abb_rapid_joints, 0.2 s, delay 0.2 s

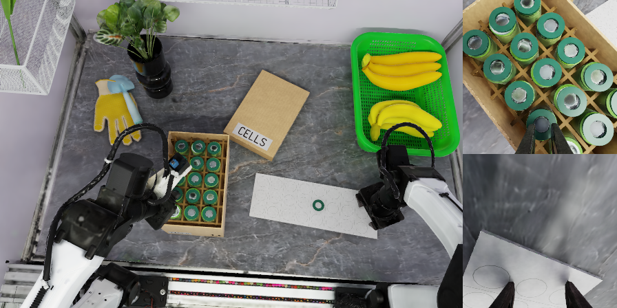R joints 2 90 47 -53 0 67, 218 -297 18, -9 0 -100, -91 -41 8, 49. L joints -21 53 51 -57 10 18, 206 191 174, 40 -34 -85, -67 -75 -1, 17. Camera 43 53 901, 34 2 -94, 6 -100 0
T_ROB_R: MoveAbsJ [2.0,90.0,47.5,-53.4,-0.5,67.3], vmax, fine, tool0;
T_ROB_R: g_MoveTo 49.4;
T_ROB_L: MoveAbsJ [-21.4,53.1,51.5,-57.0,10.0,17.6], vmax, fine, tool0;
T_ROB_L: g_MoveTo 16.8;

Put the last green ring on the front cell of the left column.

T_ROB_R: MoveAbsJ [2.1,90.3,47.1,-53.9,-0.5,67.5], vmax, fine, tool0;
T_ROB_R: g_MoveTo 49.8;
T_ROB_L: MoveAbsJ [-37.7,57.5,61.1,-53.4,-1.1,2.0], vmax, fine, tool0;
T_ROB_L: g_MoveTo 38.2;
